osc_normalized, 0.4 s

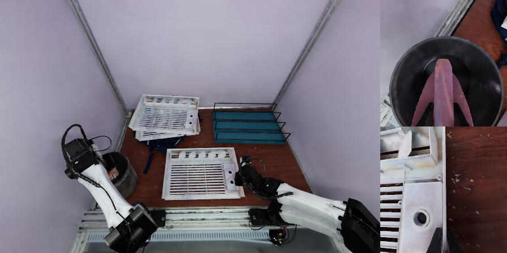R 201 -179 41, 62 15 -77, 0 -98 -19, 4. L 176 462 229, 39 27 -88, 54 -84 -2, 18. Camera -116 77 861, 63 0 -78, -1 -100 -1

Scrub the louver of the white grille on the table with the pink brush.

[0.000, 0.000, 0.000, 0.000, 0.000, 0.000, 1.00, -0.191, -0.244, 0.364, 0.184, -0.173, -0.085, 1.00]
